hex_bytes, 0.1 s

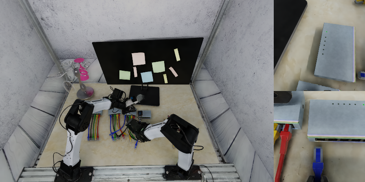R 17 855 449, 0 69 72, 100 -1 0, 6. L -27 821 554, 77 63 13, 17 -1 -99, 14. Camera 877, 0 74 67, 100 1 0

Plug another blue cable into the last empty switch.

7FB805801800800800FFF800800800800800800D68
